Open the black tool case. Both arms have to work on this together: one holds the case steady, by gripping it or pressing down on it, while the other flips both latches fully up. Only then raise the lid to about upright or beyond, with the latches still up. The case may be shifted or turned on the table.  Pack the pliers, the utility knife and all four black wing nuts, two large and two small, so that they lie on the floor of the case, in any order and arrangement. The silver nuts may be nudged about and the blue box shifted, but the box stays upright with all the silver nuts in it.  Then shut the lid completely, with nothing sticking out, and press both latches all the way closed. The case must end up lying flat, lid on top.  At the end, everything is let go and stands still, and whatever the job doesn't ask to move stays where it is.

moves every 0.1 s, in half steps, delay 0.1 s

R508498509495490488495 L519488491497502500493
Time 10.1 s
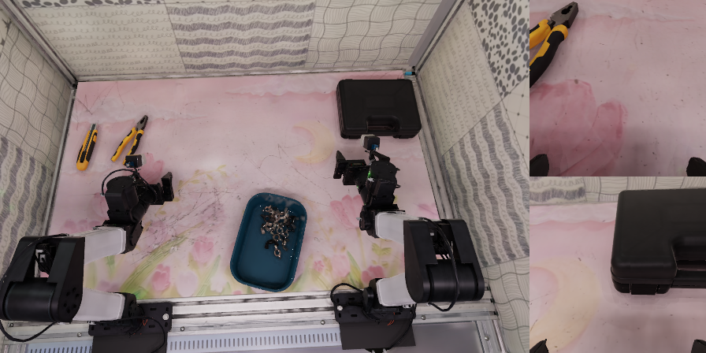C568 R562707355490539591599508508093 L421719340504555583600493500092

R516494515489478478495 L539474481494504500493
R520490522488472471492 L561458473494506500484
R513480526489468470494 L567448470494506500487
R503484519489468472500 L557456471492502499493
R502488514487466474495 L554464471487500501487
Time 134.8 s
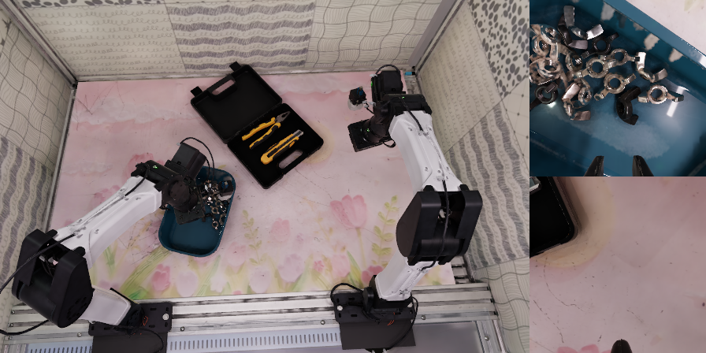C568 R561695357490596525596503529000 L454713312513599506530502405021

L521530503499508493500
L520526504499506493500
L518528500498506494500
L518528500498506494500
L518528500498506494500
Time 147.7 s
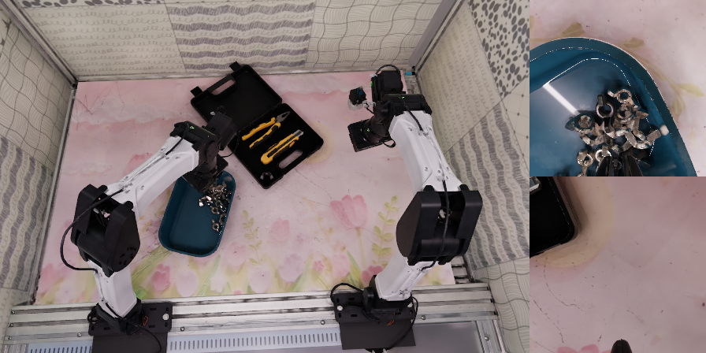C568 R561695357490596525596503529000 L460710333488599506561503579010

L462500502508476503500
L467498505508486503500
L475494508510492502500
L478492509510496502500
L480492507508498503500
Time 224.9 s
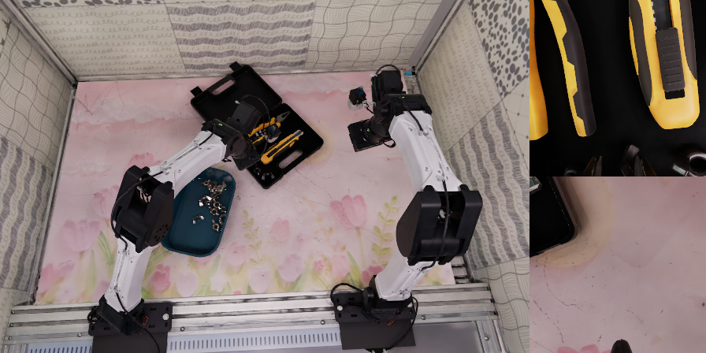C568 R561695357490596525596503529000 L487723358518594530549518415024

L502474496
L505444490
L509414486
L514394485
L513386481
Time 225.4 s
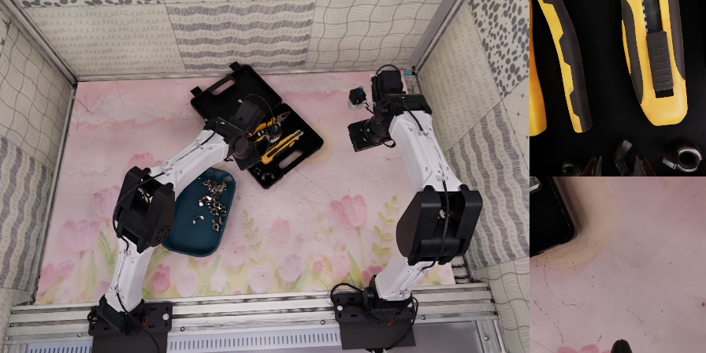C568 R561695357490596525596503529000 L489718357516594529549517414024

L504408483
L495428486
L492442491
L493444495
L497442500506500495500
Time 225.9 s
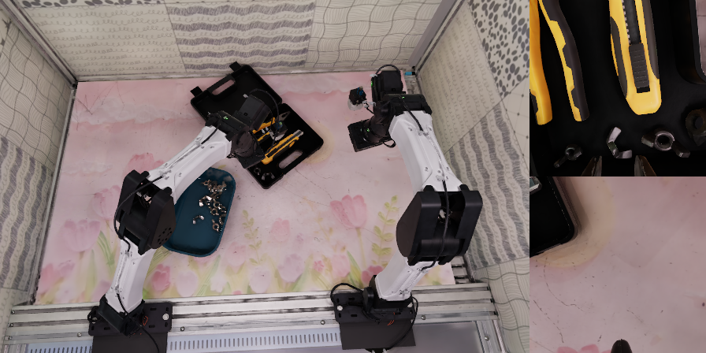C568 R561695357490596525596503529000 L490713355515595526548516414024

L499442501507500493500
L500444503507500493500
L501458504506500495500
L501480504
L497506500
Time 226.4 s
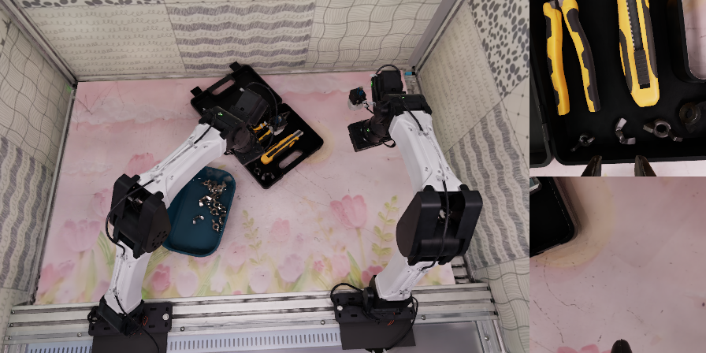C568 R561695357490596525596503529000 L490704355518593531549519415024

L496518496
L497518497
L497516497
L497516497
L497516497
L499516496
L499514499
L500510500
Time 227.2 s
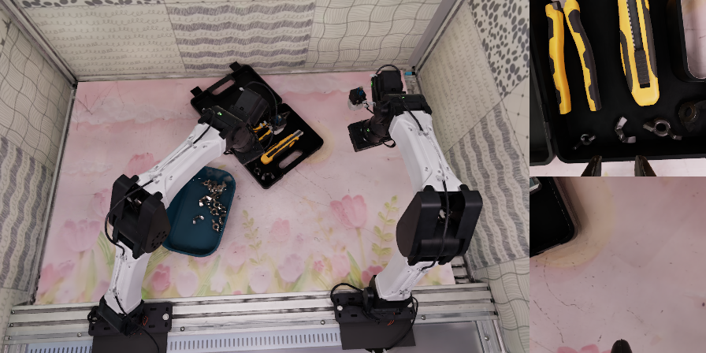C568 R561695357490596525596503529000 L490705355517594530549518415024

L501508501
L501508501
L501508501
L501506501
L501506501
L501506501
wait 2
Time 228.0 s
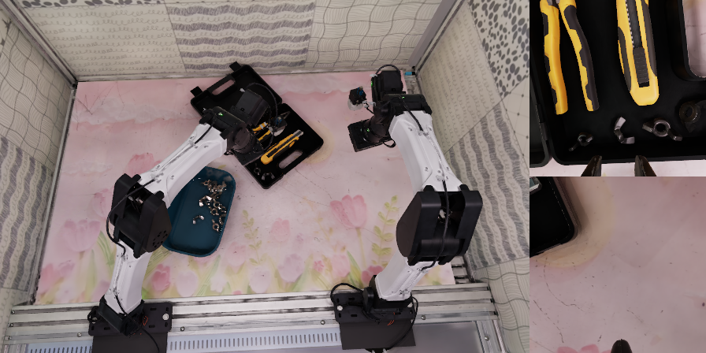C568 R561695357490596525596503529000 L490706355517594529549518415024

L501496501
L501496501
R477512510 L488492513507484496500
R455522521 L474486525512470492500
R433534533 L470484529513462491500
R422544542 L467466535518460490500
R426542549501506499500 L470448542523460487500
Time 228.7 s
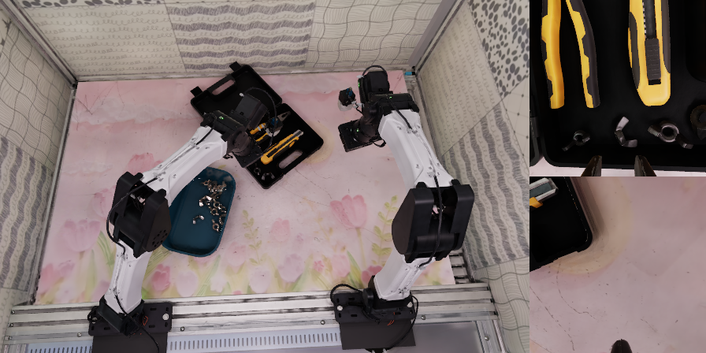C568 R552699359489597522595504532000 L487711356513594531559518421024

R430536551504508499500 L472442541525460486500
R429532552506508500500 L472440538525460486500
R430532551506508500500 L471444536525460486500
R433542548506508500500 L465448542528456486505
R438552544504508499500 L459450544528452486505
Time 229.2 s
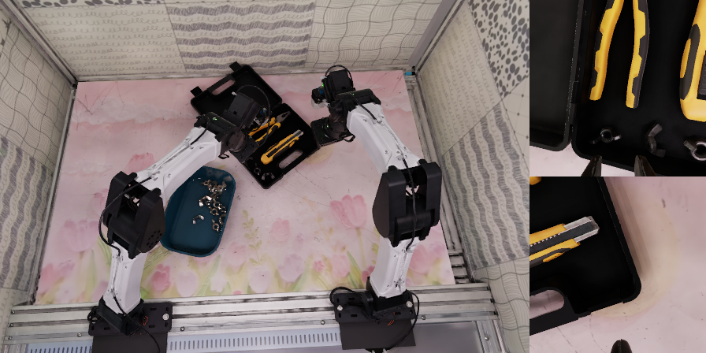C568 R537706366488597523595504532000 L482710361508591541575522438026

R460562533504508499500 L456448550529446485505
R477566528504506499500 L453446552531444483500
R492568521504506499500 L452446551534442484500
R499576514503506497500 L452448548534442484500
R501572507 L452446548534442484506
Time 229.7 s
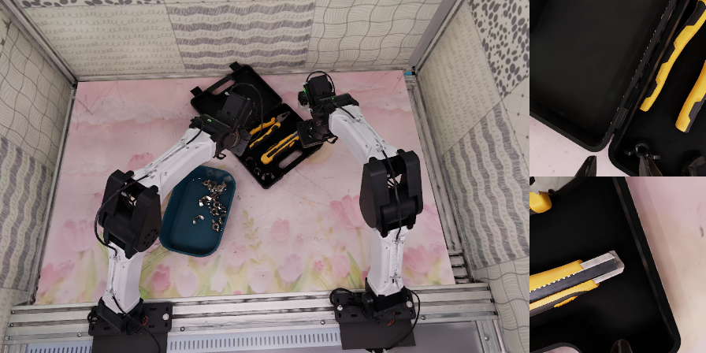C568 R531717369488596524595504530000 L475711368497585552591524466030

R501562507 L452444551534442484506
R501550504500502497500 L449448551532442485506
R501546499497502497500 L447454549531442486500
R507552483489502494500 L450460549531442486500
R512560468482502492500 L453470552531442486500
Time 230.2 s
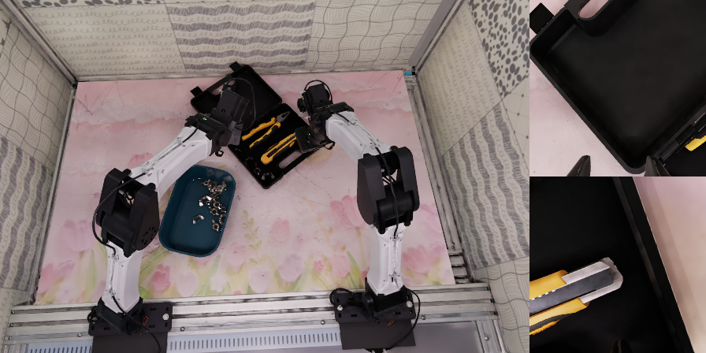C568 R531723370489596524595504530000 L468707375486579560598521496038

R515566457476502491500 L455484548529442488505
R522574443471502488500 L453494544526442490505
R520570445471502488500 L451498541526442490505
R522568443471502488500 L451496538526442490500
R522566443471502488500 L447506536523444493500
